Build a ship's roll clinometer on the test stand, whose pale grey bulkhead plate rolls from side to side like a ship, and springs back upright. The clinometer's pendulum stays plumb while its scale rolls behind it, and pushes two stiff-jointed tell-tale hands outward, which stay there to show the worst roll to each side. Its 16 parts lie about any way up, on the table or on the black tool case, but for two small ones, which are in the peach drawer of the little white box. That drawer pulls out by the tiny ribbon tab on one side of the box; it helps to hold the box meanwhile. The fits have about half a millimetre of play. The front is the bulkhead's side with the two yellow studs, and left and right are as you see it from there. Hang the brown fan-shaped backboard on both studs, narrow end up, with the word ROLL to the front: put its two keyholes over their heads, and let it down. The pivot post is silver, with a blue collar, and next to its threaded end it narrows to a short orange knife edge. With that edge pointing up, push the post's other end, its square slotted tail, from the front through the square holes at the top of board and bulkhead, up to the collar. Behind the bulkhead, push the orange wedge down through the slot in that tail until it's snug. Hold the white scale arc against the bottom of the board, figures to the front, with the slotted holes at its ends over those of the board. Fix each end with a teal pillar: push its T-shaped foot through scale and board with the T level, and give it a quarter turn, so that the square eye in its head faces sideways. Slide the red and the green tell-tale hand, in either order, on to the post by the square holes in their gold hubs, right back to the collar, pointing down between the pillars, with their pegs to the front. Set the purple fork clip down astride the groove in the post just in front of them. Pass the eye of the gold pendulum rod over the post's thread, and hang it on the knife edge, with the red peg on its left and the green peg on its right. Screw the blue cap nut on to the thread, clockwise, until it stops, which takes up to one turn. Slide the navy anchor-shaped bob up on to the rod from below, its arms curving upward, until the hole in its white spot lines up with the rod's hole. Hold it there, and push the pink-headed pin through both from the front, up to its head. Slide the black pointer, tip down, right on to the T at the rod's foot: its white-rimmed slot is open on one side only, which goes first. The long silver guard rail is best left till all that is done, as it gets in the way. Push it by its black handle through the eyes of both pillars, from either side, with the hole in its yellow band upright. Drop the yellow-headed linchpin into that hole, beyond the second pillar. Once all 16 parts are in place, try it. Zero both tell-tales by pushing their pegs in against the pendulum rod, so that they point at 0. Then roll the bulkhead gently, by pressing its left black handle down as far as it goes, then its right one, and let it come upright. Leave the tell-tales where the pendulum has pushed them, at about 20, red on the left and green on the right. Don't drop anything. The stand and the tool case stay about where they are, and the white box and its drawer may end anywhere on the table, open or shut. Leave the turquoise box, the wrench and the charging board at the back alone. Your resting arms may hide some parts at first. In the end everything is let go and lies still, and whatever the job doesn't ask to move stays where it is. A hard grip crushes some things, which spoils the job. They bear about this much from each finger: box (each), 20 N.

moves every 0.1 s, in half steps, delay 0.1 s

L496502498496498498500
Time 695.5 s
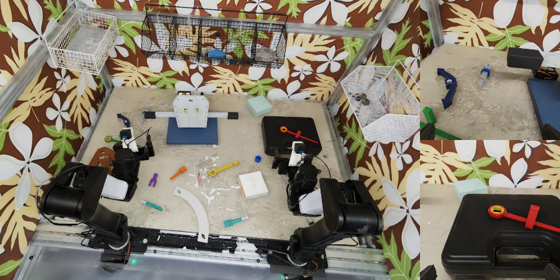C556 R582695373502520598600498498095 L432691384494517598599493507095

L492504497492498499500
L483506491482496495486
L475508488473494492486
L469514484463492491482
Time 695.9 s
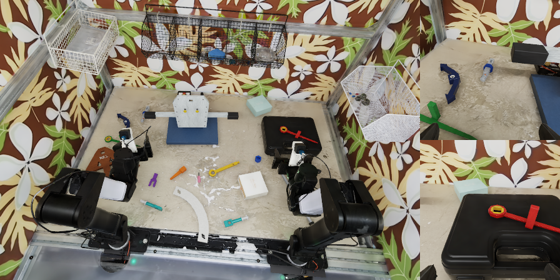C556 R582695373502520598600498498095 L429691382491522597599493511081

L468528480453494488489
L470546472443496489485
L471554464439496487490
L473556460437496485485
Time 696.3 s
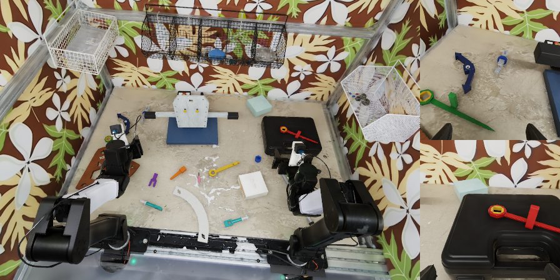C556 R582695373502520598600498498095 L423692381488540591598491517061

L470552456437496485489
L470546454436494483485
L470540452438494483491
L472540452436494483495
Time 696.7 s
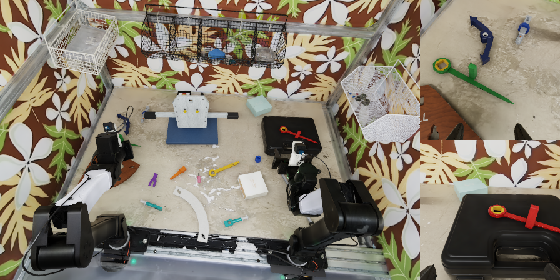C556 R582695373502520598600498498095 L416696376486564575596491525042

L472542448436494481500
L474540448436494483500
L476536446438496483500
L478530446441498485500
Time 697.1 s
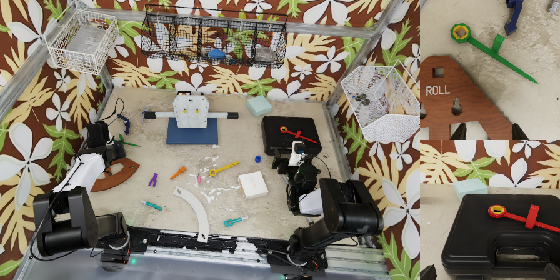C556 R582695373502520598600498498095 L409701371488584553594492534042

L476526446445496484500
L478524448447496484500
L480520449449498484500
L486516455457498487500
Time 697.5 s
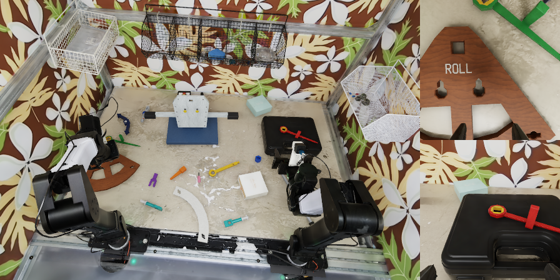C556 R582695373502520598600498498095 L403705366492596527591496540042

L491512459463500489500
L495508462467500489500
L491506467471500490500
L492504471473498492500
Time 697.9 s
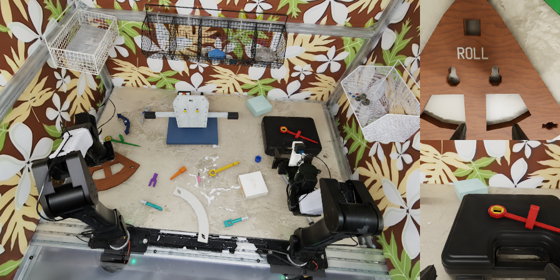C556 R582695373502520598600498498095 L401706363496599515591498542042

L494502472475498492500
L494502474475500492500
L492502475475498494500
L496502474481500493500
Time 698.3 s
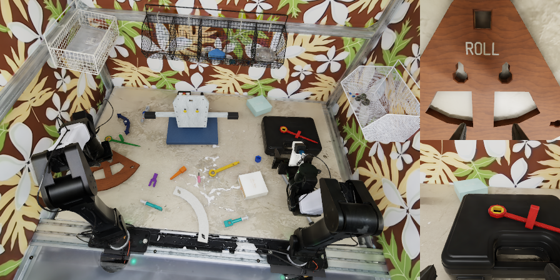C556 R582695373502520598600498498095 L400707362498600507590499543042

L500500478486500495500
L500498480490500497500
L501496484490500497500
L501496486492502499500
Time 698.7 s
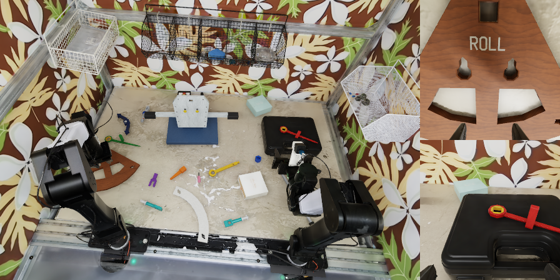C556 R582695373502520598600498498095 L400708360499600504590499543042

L501496488492502499500
L499498490494500498500
L499500492
L500500494
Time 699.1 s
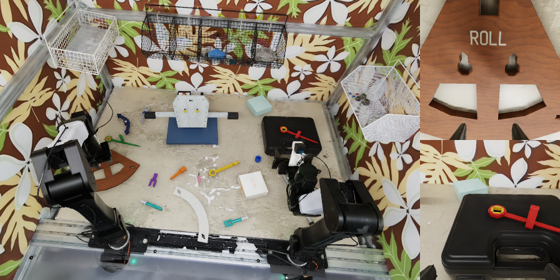C556 R582695373502520598600498498095 L400707359500600502590499543042

hold
hold
hold
hold
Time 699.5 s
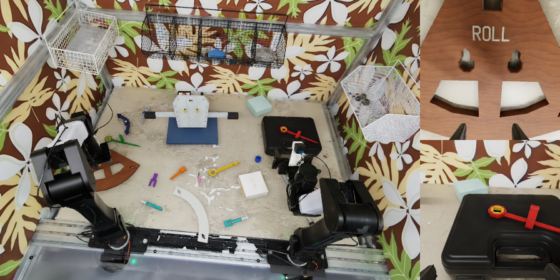C556 R582695373502520598600498498095 L400707359500600500590500543042

hold
L500508504
L498518504500502500500
L500534504
L500542504
L502546502500504500500
L502534500
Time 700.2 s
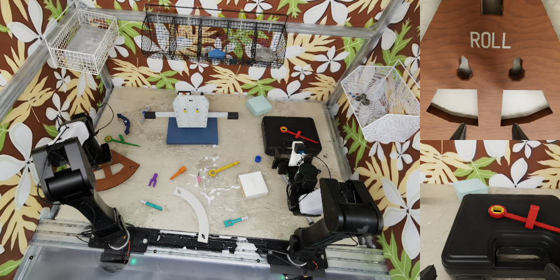C556 R582695373502520598600498498095 L399711359500600500590500543042

L502530502
L502526500
L504530498
L504532496
